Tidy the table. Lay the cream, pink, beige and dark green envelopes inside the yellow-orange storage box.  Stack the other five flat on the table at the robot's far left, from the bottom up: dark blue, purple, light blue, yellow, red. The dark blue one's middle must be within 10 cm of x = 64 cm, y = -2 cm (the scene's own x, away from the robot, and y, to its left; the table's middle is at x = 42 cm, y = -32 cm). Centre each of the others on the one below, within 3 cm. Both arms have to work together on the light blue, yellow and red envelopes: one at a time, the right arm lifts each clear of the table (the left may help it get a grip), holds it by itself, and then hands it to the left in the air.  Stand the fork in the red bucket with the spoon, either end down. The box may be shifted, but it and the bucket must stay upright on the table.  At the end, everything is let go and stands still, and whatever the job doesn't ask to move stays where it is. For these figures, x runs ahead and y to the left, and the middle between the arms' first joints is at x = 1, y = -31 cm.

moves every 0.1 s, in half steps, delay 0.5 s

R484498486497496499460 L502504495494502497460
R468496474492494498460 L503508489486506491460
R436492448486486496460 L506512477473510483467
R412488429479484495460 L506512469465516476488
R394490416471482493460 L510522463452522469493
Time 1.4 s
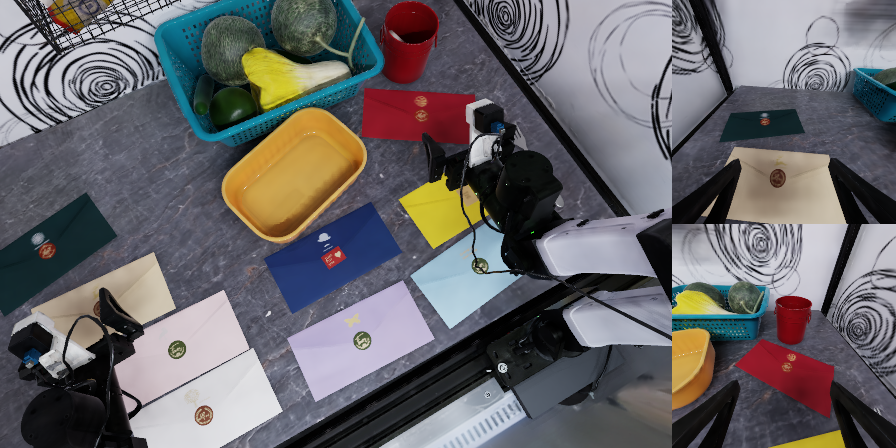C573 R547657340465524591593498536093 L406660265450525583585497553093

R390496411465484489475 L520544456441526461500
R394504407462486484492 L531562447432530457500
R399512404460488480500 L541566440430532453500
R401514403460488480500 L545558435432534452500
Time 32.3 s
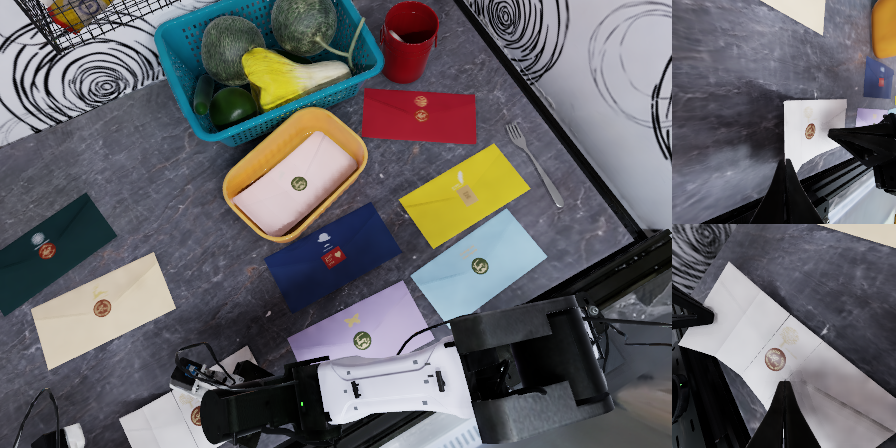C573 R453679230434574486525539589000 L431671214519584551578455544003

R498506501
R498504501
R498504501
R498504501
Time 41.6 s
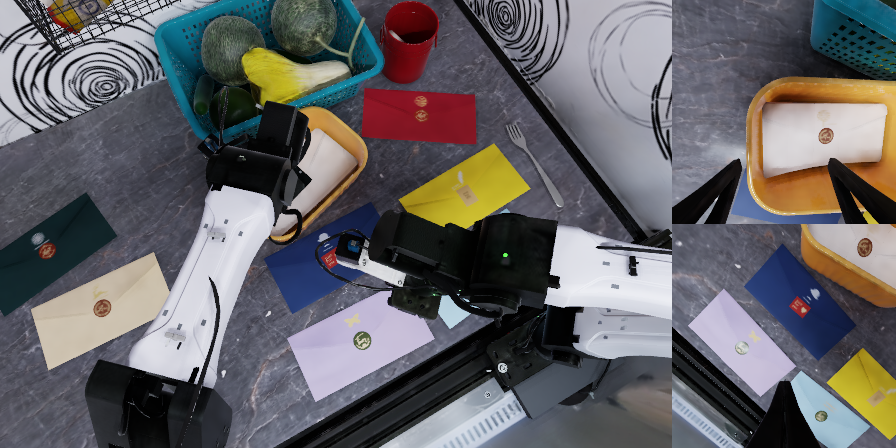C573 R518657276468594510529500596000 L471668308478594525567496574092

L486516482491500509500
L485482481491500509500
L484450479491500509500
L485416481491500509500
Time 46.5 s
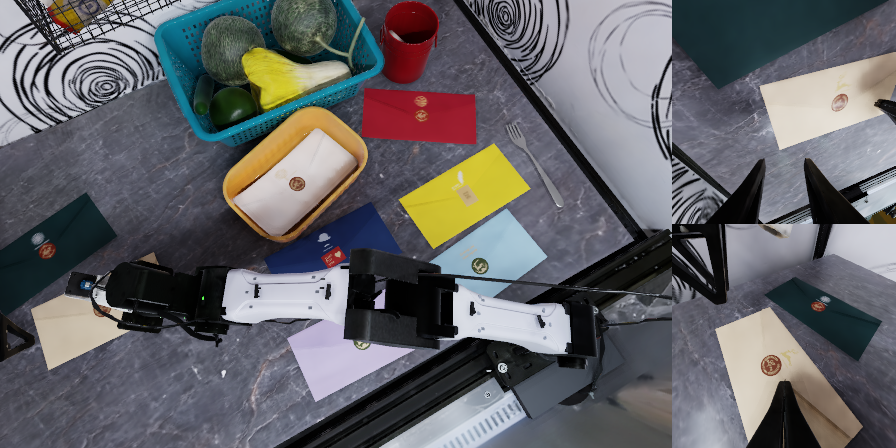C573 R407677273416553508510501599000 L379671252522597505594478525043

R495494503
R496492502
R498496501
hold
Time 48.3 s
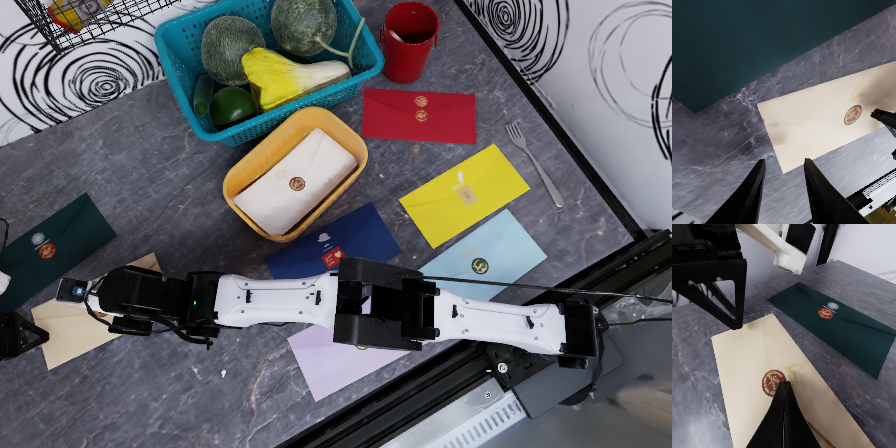C573 R402680272414550507509500600000 L379680254529596507592470524043

R557636497495500460500 L512520501
R556634495496500462500 L518520504
R557634497496500459500 L524520507
R557636497496500459500 L530520509
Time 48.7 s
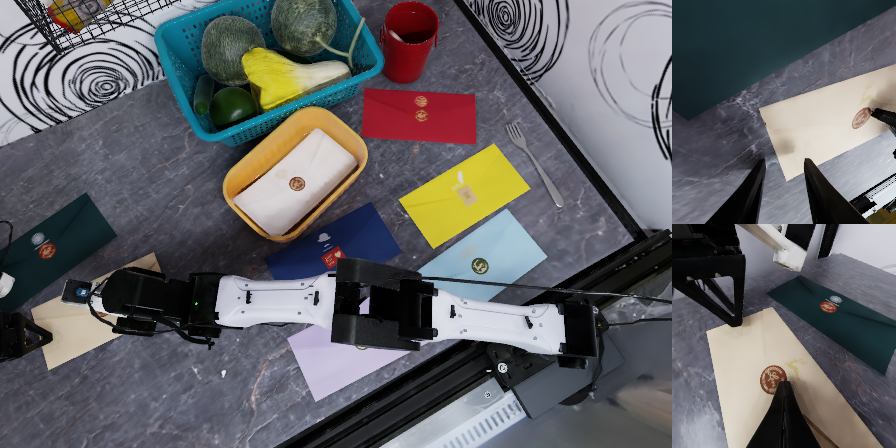C573 R402683272414551507509500600000 L378682254529595506592470524042

R557634497496500459500 L538520512
R557634497496500459500 L544520515
R557634497496500459500 L542518528503498501500
R557634497496500459500 L538518537513494502500
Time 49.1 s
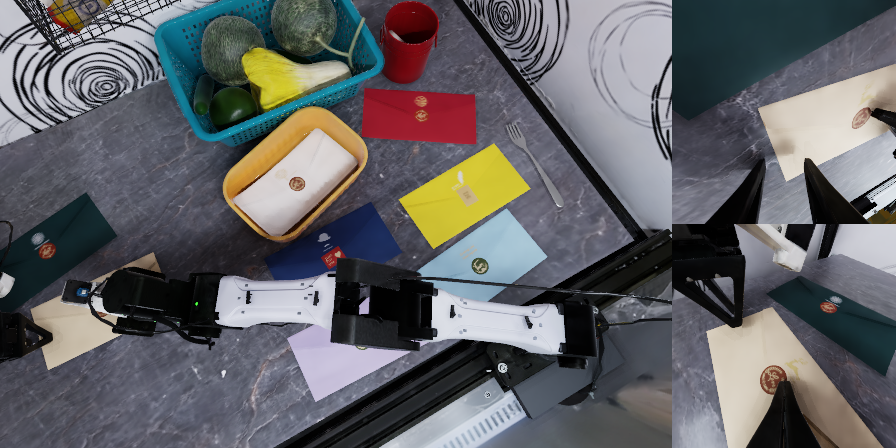C573 R402683272414550507509500600000 L378682254529596507593471524042

R557634497496500459500 L532516531528490506500
R557634497496500459500 L529512525542486507500
R557634497496500459500 L530506527557484506500
R557634497496500459500 L532502526564482502500
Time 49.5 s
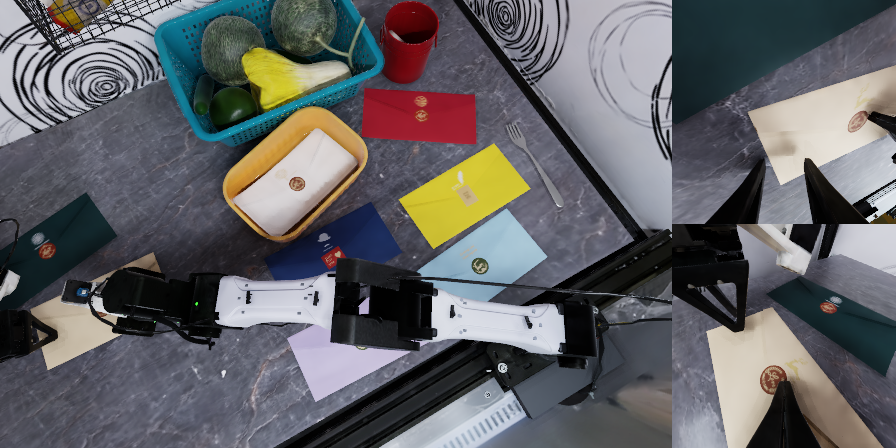C573 R402683272414550507509500600000 L381682255527596507593473524042

R557634497496500459500 L529498521559476496500
R557634497496500459500 L527494513553472493500
R557634497496500459500 L525486518538462487500
R557636497496500459500 L523478522527452483500
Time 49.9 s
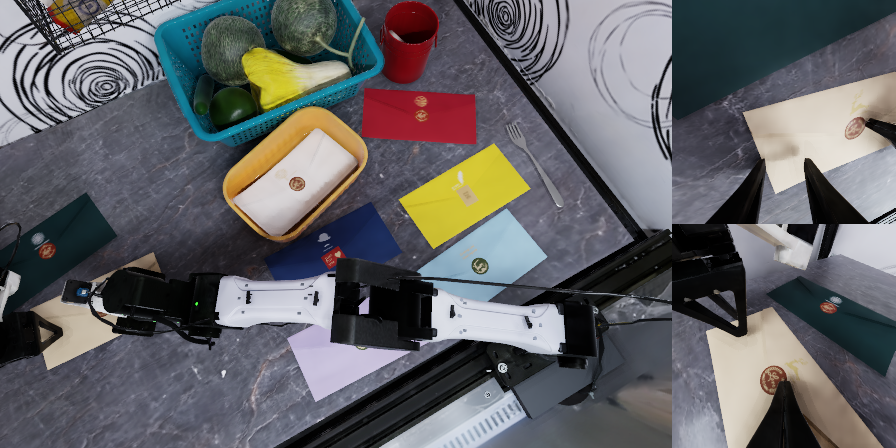C573 R402683272414550507509500600000 L382683256519597515594478525042

R557634497496500459500 L524470524520448478500
R557630497496500459500 L525464525518446479500
R557630497496500459500 L527458524517456482500
R559630496496500459500 L526456527518466486500
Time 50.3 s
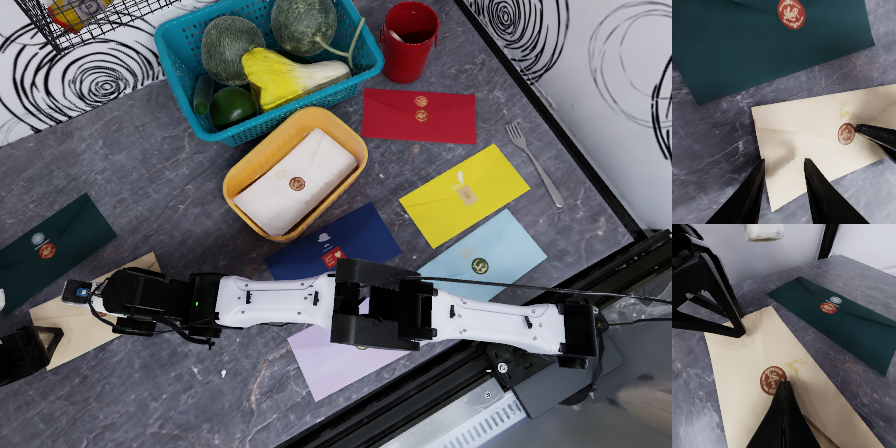C573 R402683272414550507509500600000 L383683256509588546591474532042

R559630496495500457500 L526456527516486492500
R559630496495500457500 L529458525513502495500
R558630494495500457500 L520458517511518499500
R559630496495500457500 L514456509509530500500
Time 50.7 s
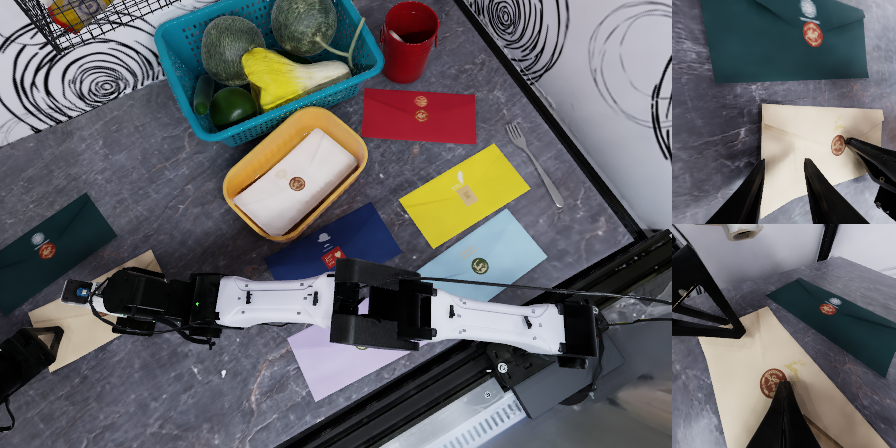C573 R402683272413549508509500600000 L384682256503585553578465552042

R559630496495500457500 L498454508511532503500
R559630496495500457500 L487462505509530504500
R559630496495500457500 L475490491505520502460
R559630496495500457500 L468508483503514501460
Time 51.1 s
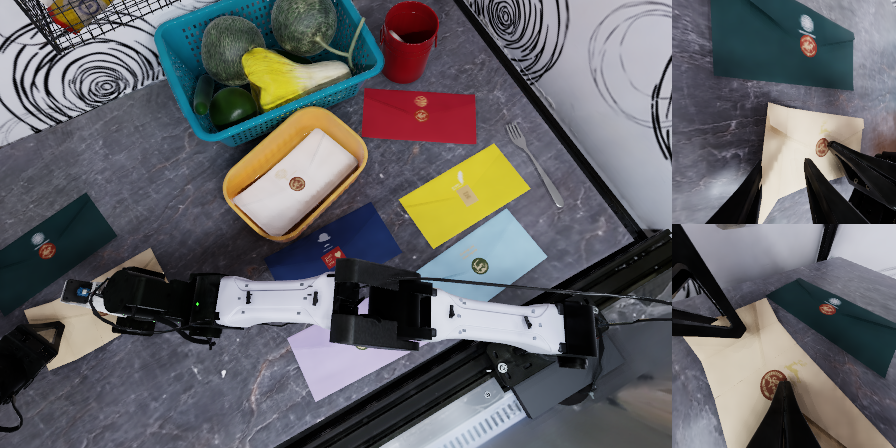C573 R401683272413549508509500600000 L387679257502583555571460558042

R559630496495500457500 L479506486503510501479
R559630496495500457500 L490496494504508503500
R561630499495502457500 L494484497503506505500
R560630502495502457500 L495480498504504507500
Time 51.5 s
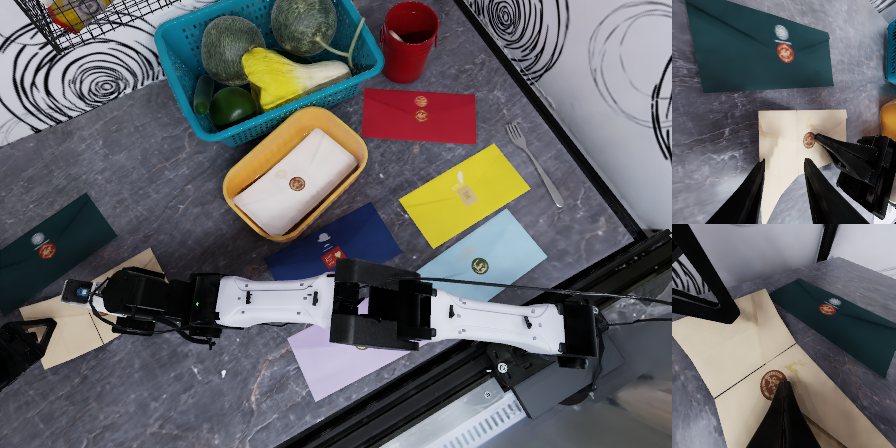C573 R401683272413549508509500600000 L386673258511582557578458546032

R548594504497502465500 L495482498502504508497
R534558505499502476500 L495484498502502508497
R521522505499502485500 L493484499502502508497
R510488506499502494500 L493484499502502508497
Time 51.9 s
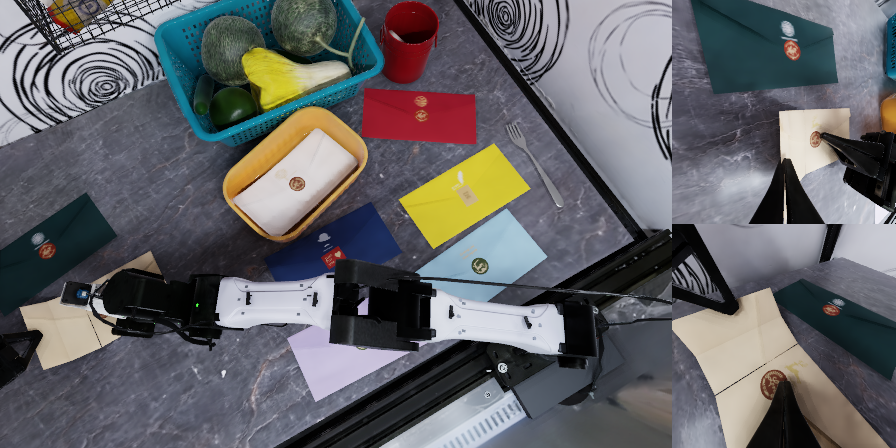C573 R401683271413549506507501600000 L383674256515581557578455543004

R525466505500502491500 L493484499502502508497
R540442504500502491500 L493484499502502508497
R539444504500504491500 L491486500502502508498
R523444506 L489486501504500507498
R505444509 L488486504504500507498
R502444508 L490488503503500505498
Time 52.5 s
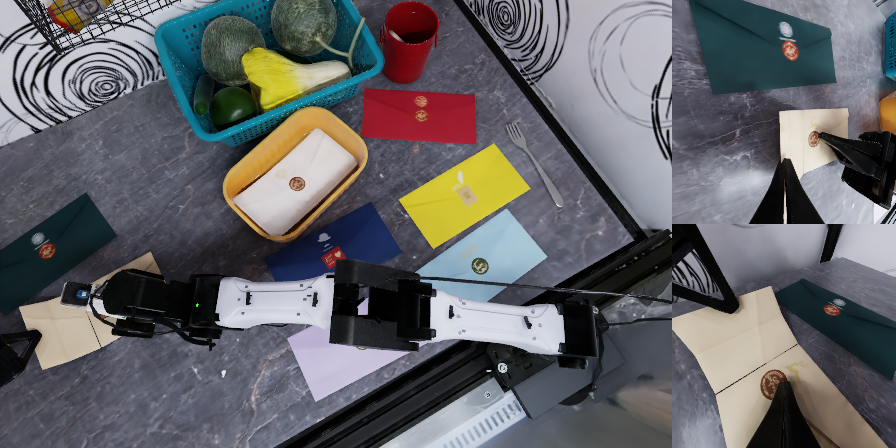C573 R401683271413549506507501600000 L383674256515581557578455543003

R502444508 L491492505
R499446507501502506500 L493496504
R497450506500502509500 L496500502
R494462506499502507500
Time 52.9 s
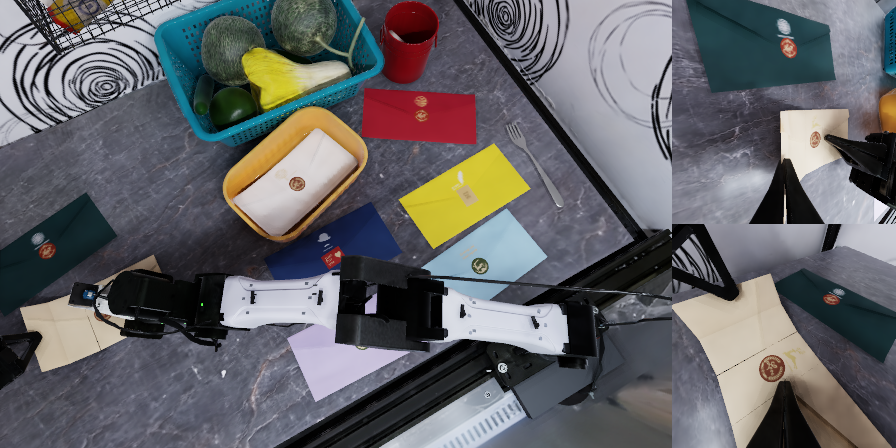C573 R406683270416554506507501600000 L384673256516581557579455542003

R496484502
hold
hold
hold
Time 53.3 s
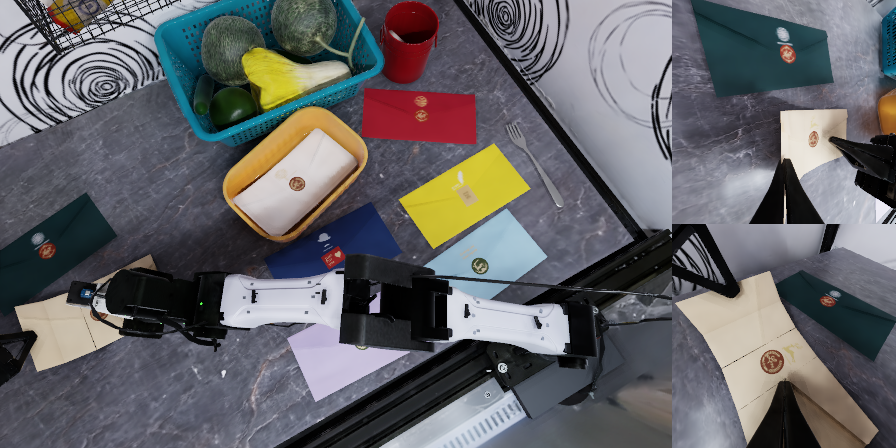C573 R407679270416554506508500600000 L383672256515581557580456541003

hold
hold
hold
hold
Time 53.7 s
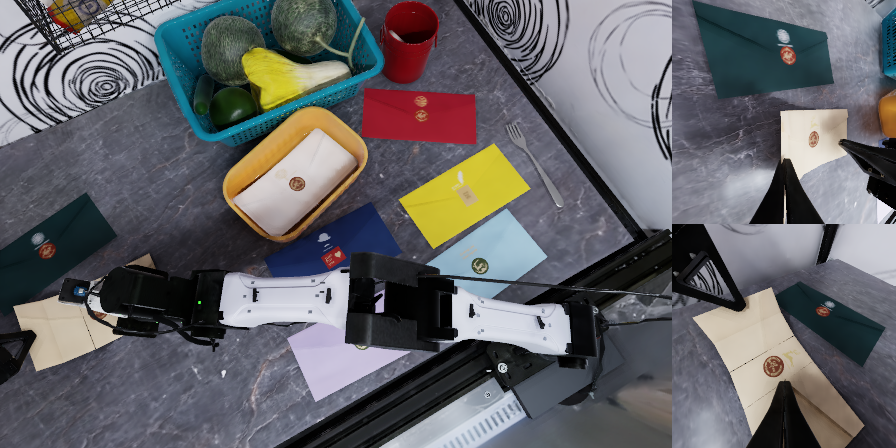C573 R406676271415553507508500600000 L382672256514581558580457541003

hold
hold
hold
R522498502501500497500 L514488506
R545496503498502492500 L527476513
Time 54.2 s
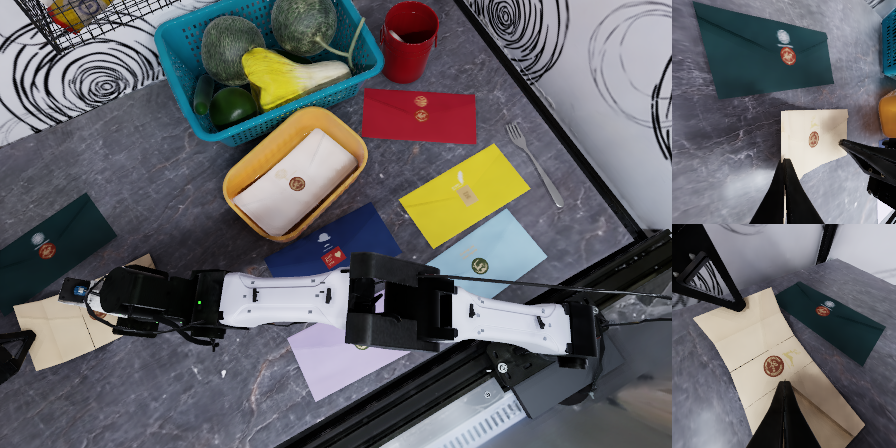C573 R406675271415552507509501600000 L382672256514581558580457541003

R593490505498504483500 L553446527501498497498
R618462505497506481500 L577426538502498495498
R637438511498508483500 L597408546509492482498
R643432517496510484500 L601402546511486469498
R654450518495510478500 L598402541518478452498
R663472518494510472500 L598400541525476441498
R672488513495510464500 L598394543531474434498
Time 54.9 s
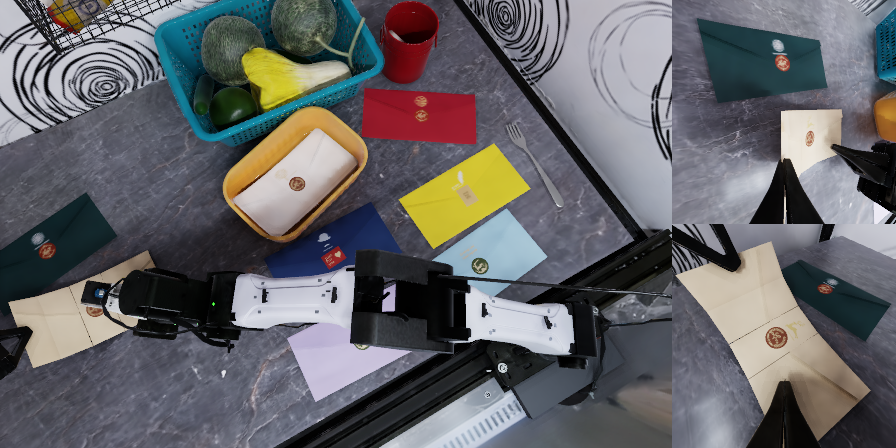C573 R416680270420560507509501600000 L385666258512580559581458541003

R678494512493510461500 L600388549534474432498
R682496510495510460500 L597382555537474433498
R686498510494510458500 L594378559538476435498
R690502508493510456500 L592398558534478444498
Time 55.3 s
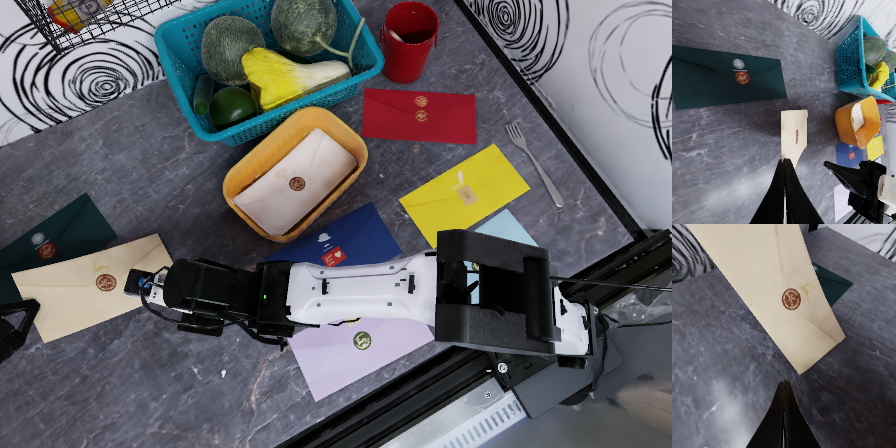C573 R438668271425566509513502599000 L397649266514574566575449542003

R693506506492510455500 L590416559528482451498
R697508504491510453500 L589446557522486461498
R700510503490508451500 L583464558516488471498
R691512498491506453500 L582484556513488482498
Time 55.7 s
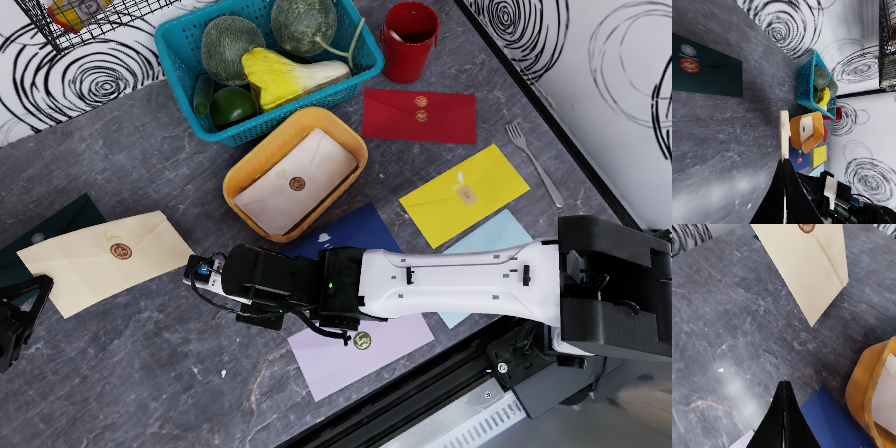C573 R463662274435575510519503598000 L412632272521557579552424540003

R683516496489504454500 L583494558511490490498
R651522490491500457500 L586500556511490494498
R624526486491498462500 L585500557510488497498
R585528482492496468500 L575502553510488497498
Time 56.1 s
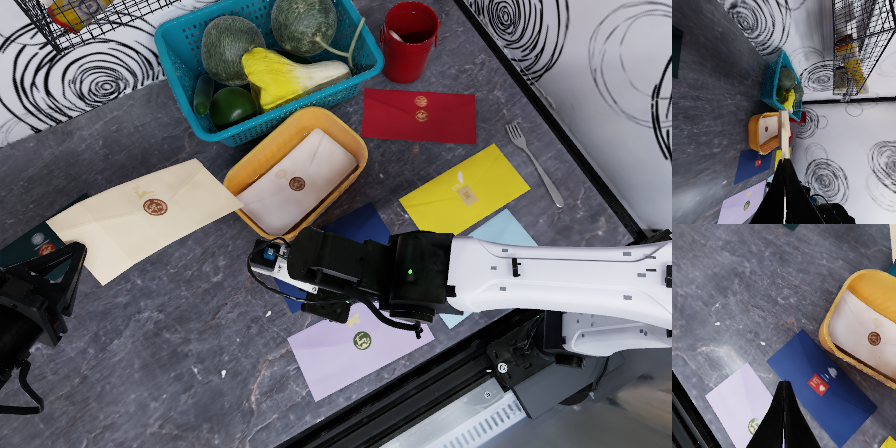C573 R488657276446583512525502597000 L428621279527541587531411533003

R563530482493494474500 L566506551507488496498
R544526486494494480500 L533510541505488497498
R536524488493494483500 L509512529504488498498
R535522488494494485500 L494508519504490498498
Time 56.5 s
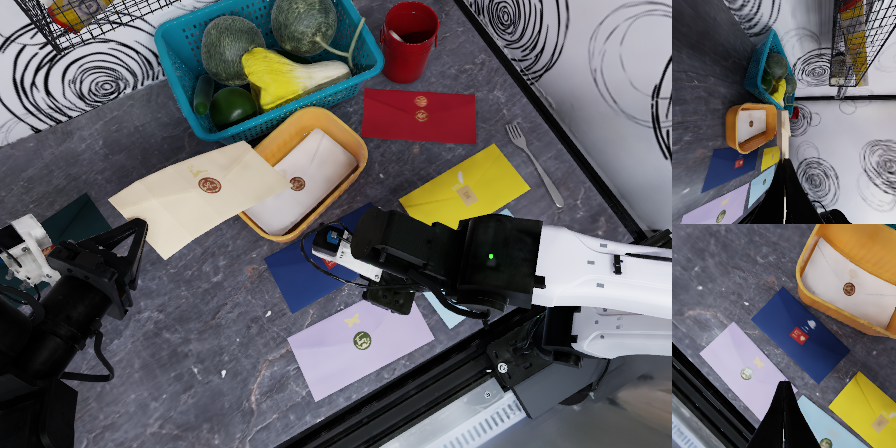C573 R508654278456589514531501595000 L443621286529538588526409531003

R533520489494494485500 L494506514504494498498
R528518490496496488500 L499508512
R519510492496498493500 L501510511
R509504495 L500510509
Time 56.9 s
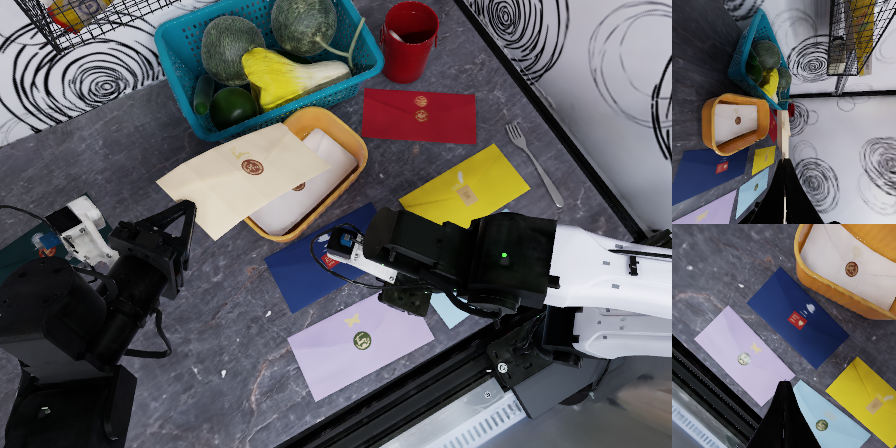C573 R514655278463592512531500595000 L456621292529536589525408529003

L501508506
L502502504
hold
hold
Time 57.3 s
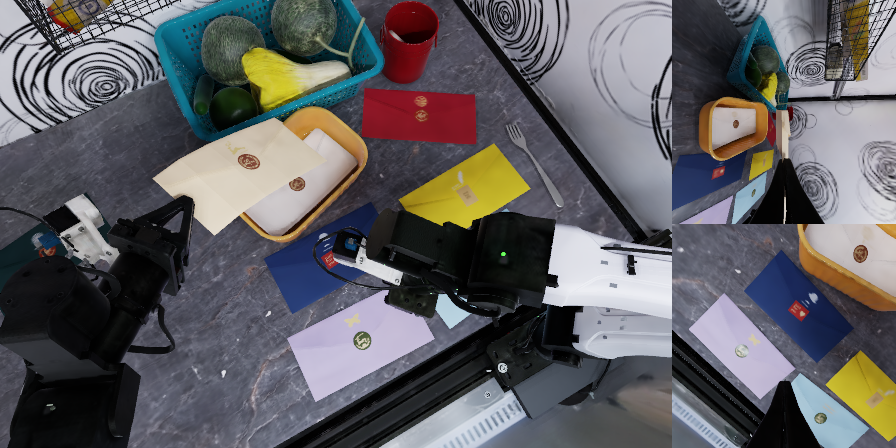C573 R518657277468594510530500596000 L456621293526534590524407528003

hold
hold
hold
hold
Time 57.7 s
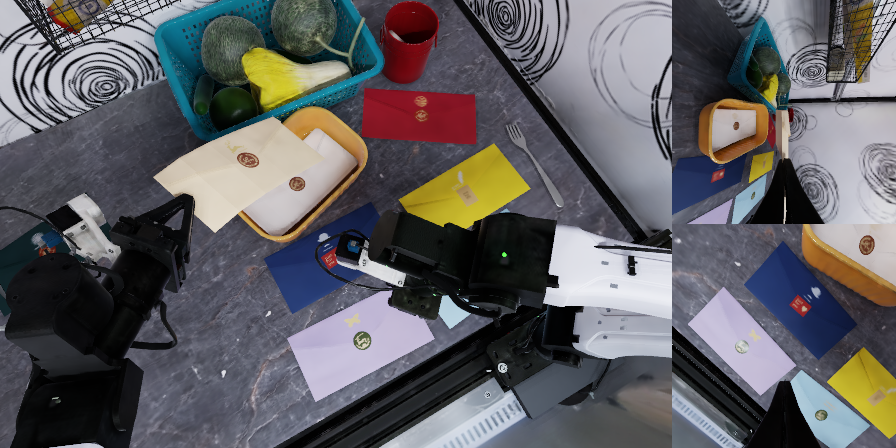C573 R519657276469595509529500596000 L455622294525534591523407528003

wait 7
L508534507488500511498
L516564517476500524498
L530594532467500531498
L533600541467500536498
L530596543469498539498
L522594542470496541498
L513586534468496542498
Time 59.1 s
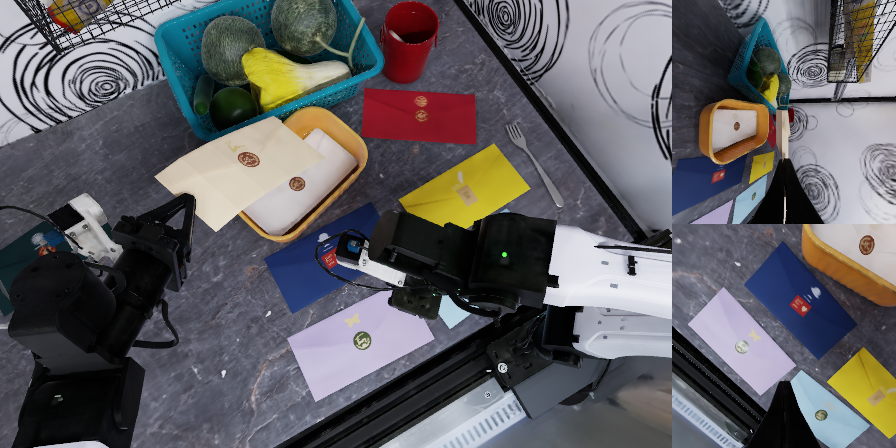C573 R519657276469595509529500596000 L456625295525536590525408530003

L505580527466496543498
L501578520464496544498
L502578517463498542498
L506572515470498536498
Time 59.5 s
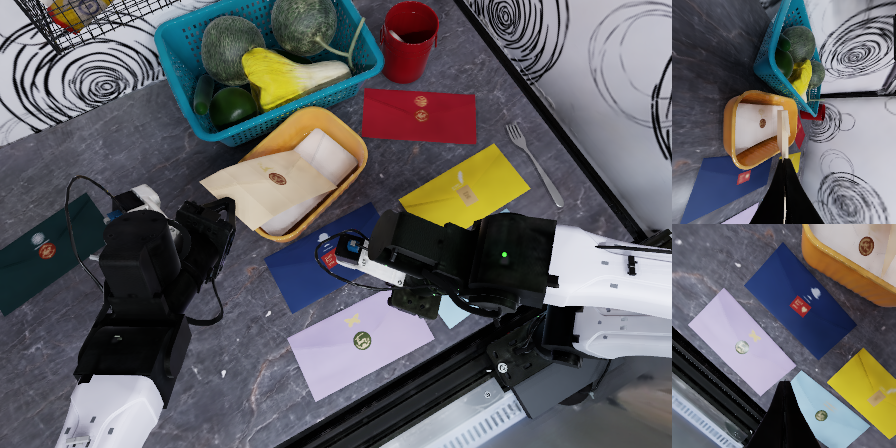C573 R518657276469595509529500596000 L464643301520557580539420546003

L507566512475498529498
L496536502479498525540
L492508498480498522540
L485488492475498529540
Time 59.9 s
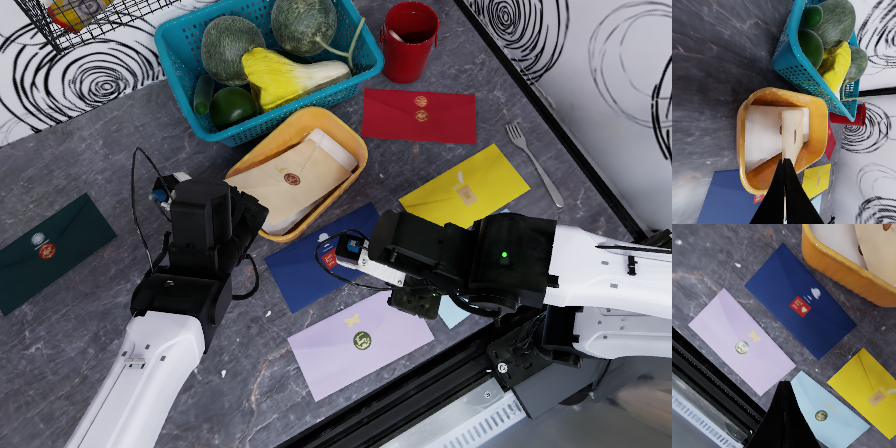C573 R518657276469595509529500596000 L469657307509572569552438558003

L481484490465498537540
L479498477454500545540
L473514462445500550527
L468528449441500551510
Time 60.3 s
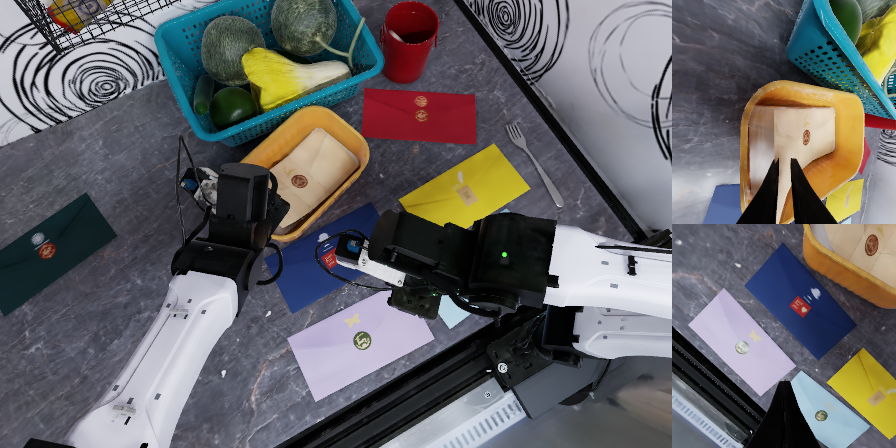C573 R518657276469595509529500596000 L471667309499580560559452565028

L463532443440500550500
L465536446453500539500
L468538452465498528500
L472552456476498519500
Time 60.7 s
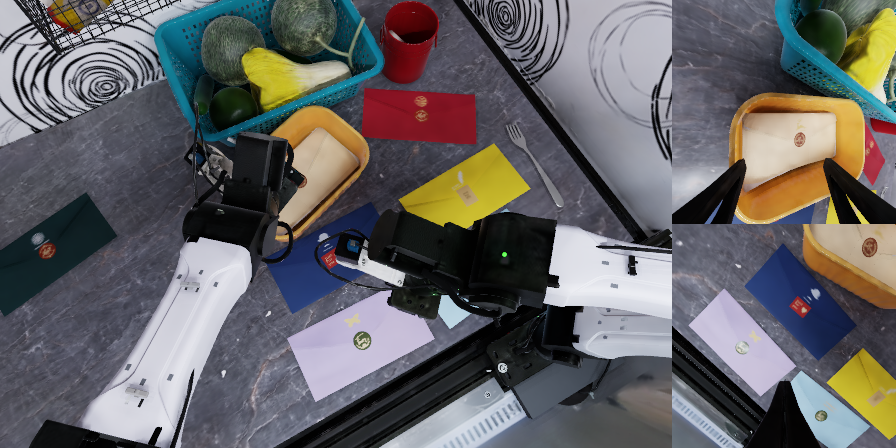C573 R518657276469594509529500596000 L472662313488584552565466569086

L480562470485500515500
L482572475488500511500
L487572484491500509500
L489552492495500507500
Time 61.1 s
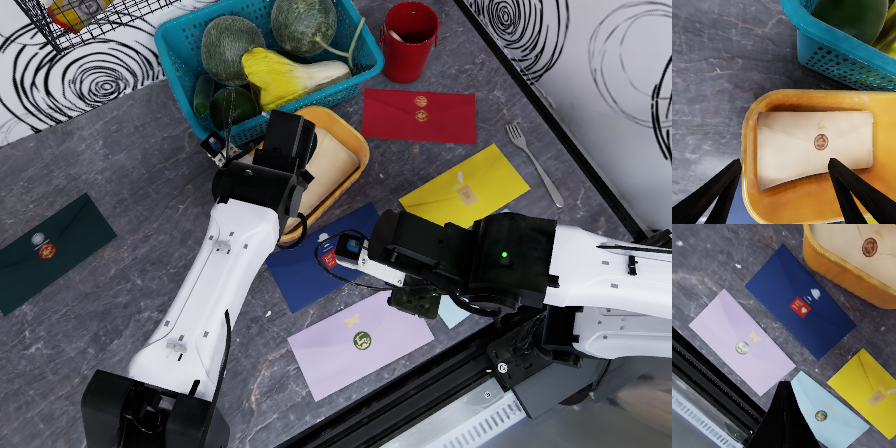C573 R518657276469594509529500596000 L471666311473590535568492572092

L490534494498500508500
L490512494498500508500
L489500492495500507500
L489470488493500508500
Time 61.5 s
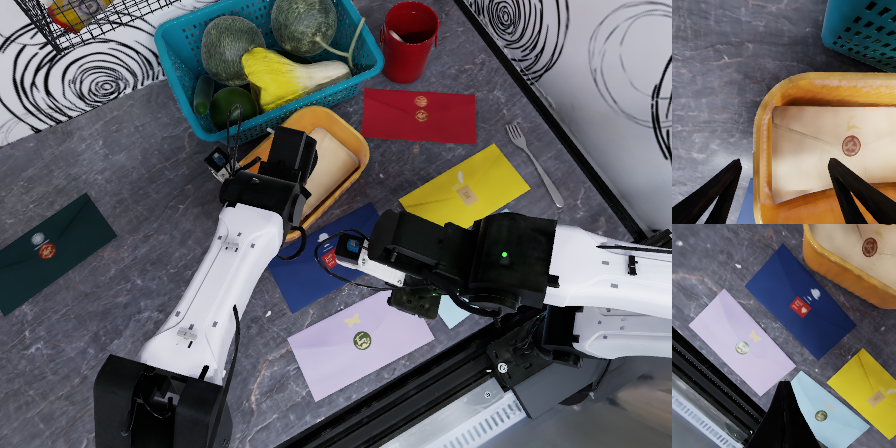C573 R518657276469594509529500596000 L469674307470591529568500573092

L489440488493500508500
L489406488493500508500
L486382487495500507500
L484408479493500508500
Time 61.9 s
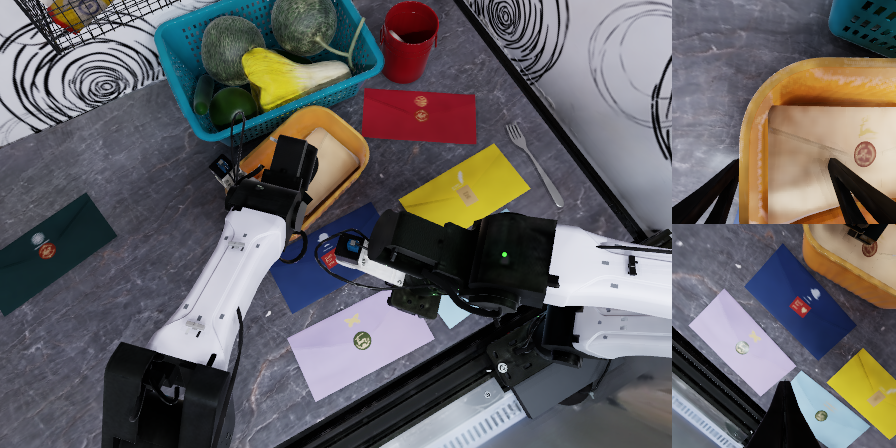C573 R518657276469594509529500596000 L469679308470591530568499573092

L482440471491500509500
L483466468489500508500
L486470473493500508500
L488468481497500506500
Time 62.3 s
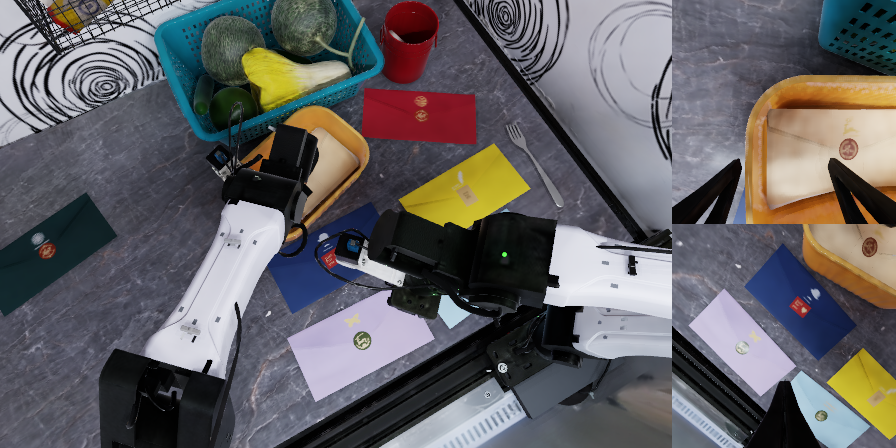C573 R518657276469594509529500596000 L469672309470591530568498573092

L488468486497500506500
L489468488
L492472493
L495482496
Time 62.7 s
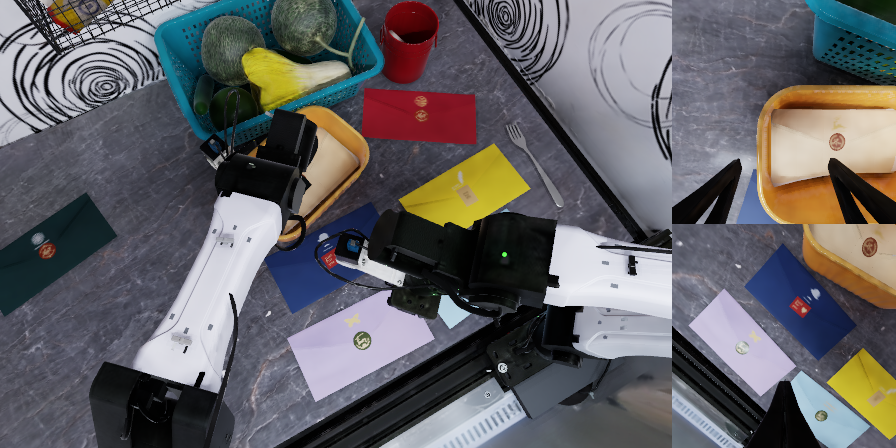C573 R518657276469594509529500596000 L469666308469591528568500573092

L497494499
hold
L501506502
L501506502
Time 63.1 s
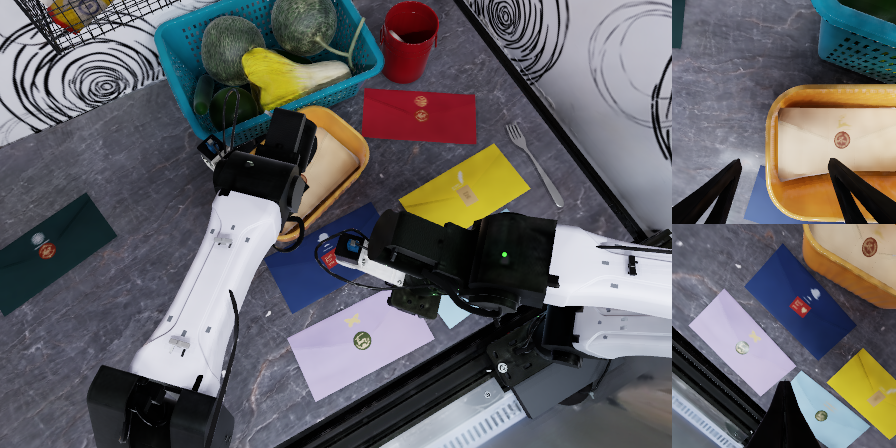C573 R518657276468594509529500596000 L468664307467591526568504573092

L501506502
L501506502
L501506502
L501506502
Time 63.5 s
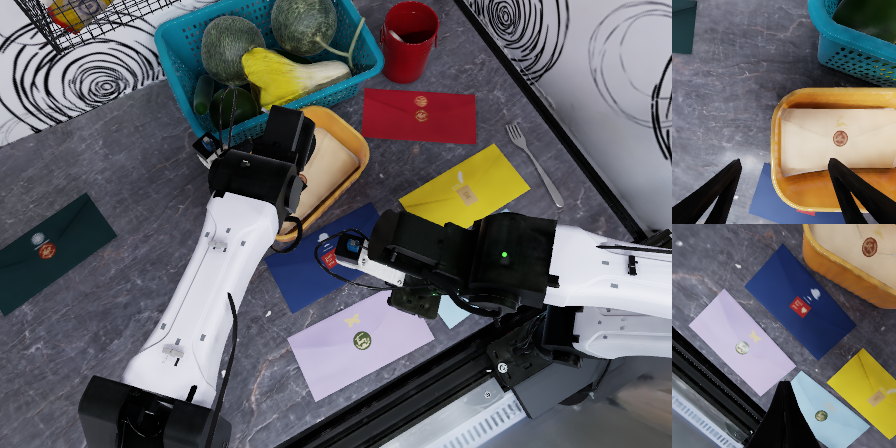C573 R518657276468594509529500596000 L467661306467590527568504573092

L501506502
L501506502
L501506502
L501506502
L501506502
L501504502
L501504502
L501504502
L502506499
L502506499
L501508497
L501508497
L483494498500500500488
L467482497500502500488
L432460495498504501493
L398440495
L365428492502502499500
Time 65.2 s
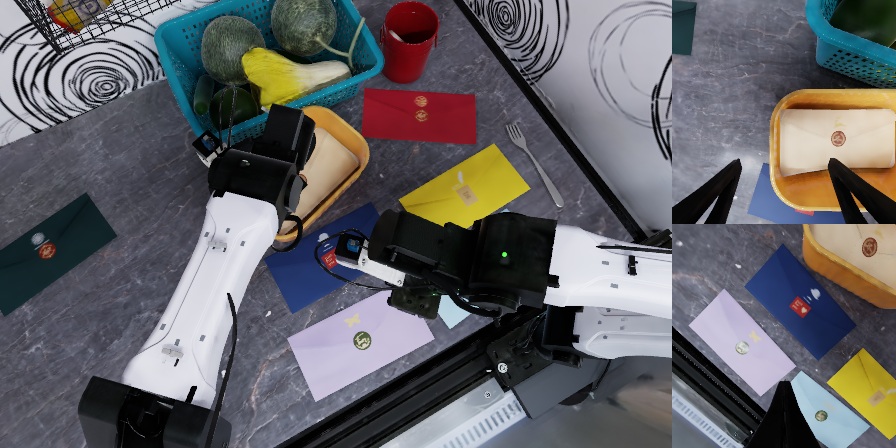C573 R518657276468594509529500596000 L467661307467590527568503573092

L352420490504506498500
L351434488506510499500
L354460489506512499500
L355498491504514498500
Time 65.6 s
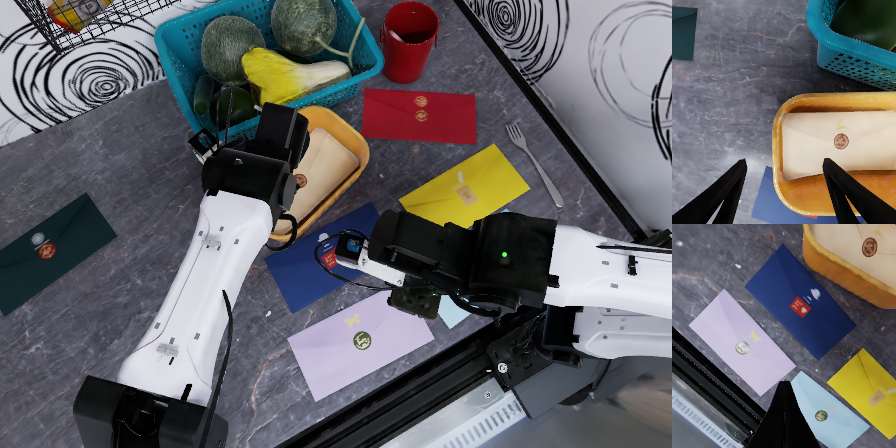C573 R518657276468594509529500596000 L463661307466590527569505572081

L354518498505516497500
L352526503508516498500
L353528508511516499500
L353534512512518501500
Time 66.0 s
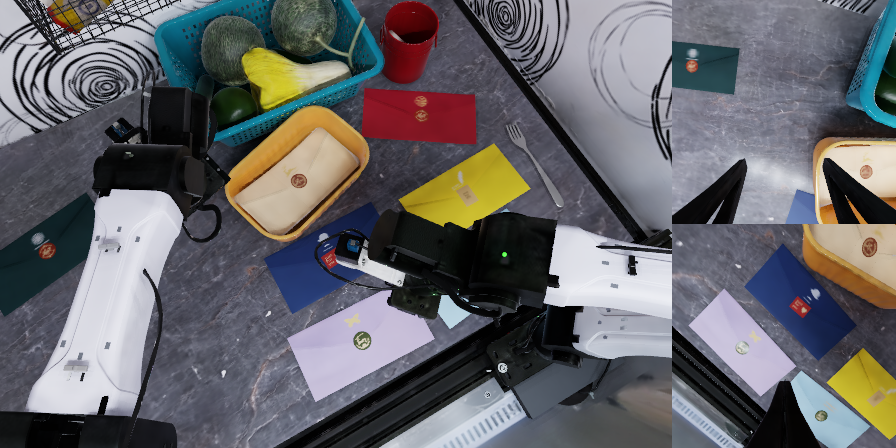C573 R518657276468594509529500596000 L438654307465590526568505573081

L353550512509518500500
L352562511504518500500
L349558514506516499500
L356538519510516502500
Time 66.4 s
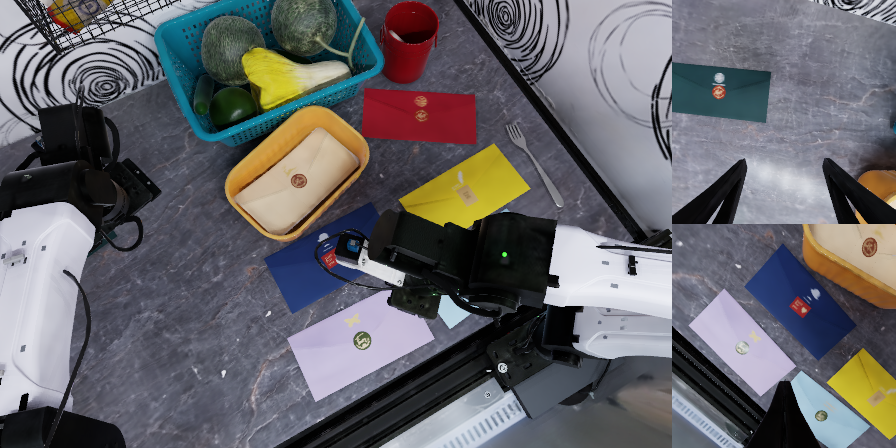C573 R518657276468594509529500596000 L416659304467591524569506572081

L365526519513516502500
L400514517510516502500
L429510515509514500500
L468504512506512499500
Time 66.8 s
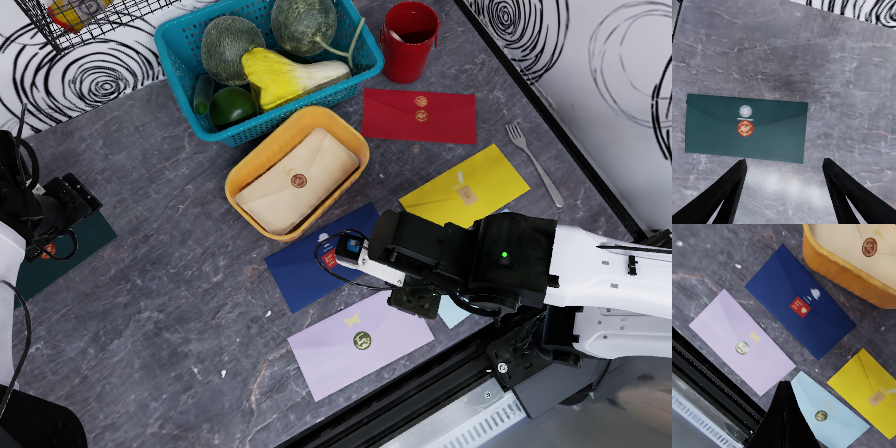C573 R518657276468594509529500596000 L387668302468591526571505570081

L493500508504510495500
L503496505503506496500
L500494504503504496500
L499496503
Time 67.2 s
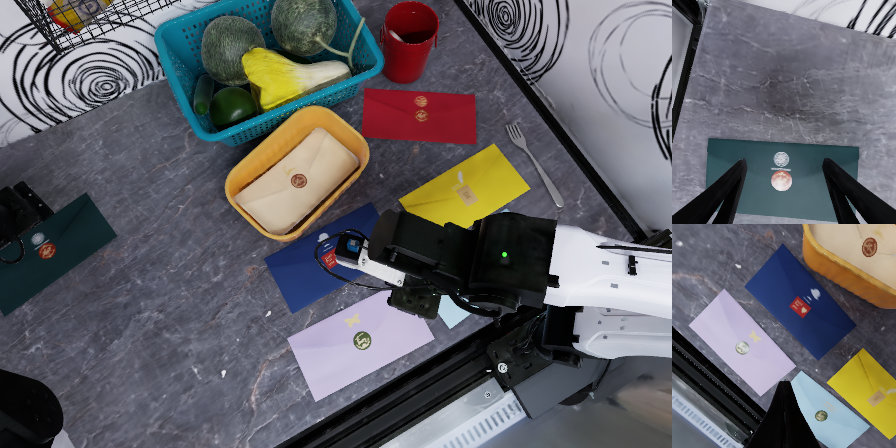C573 R518657276468594509529500596000 L365675303467590530573505568081

hold
hold
hold
hold
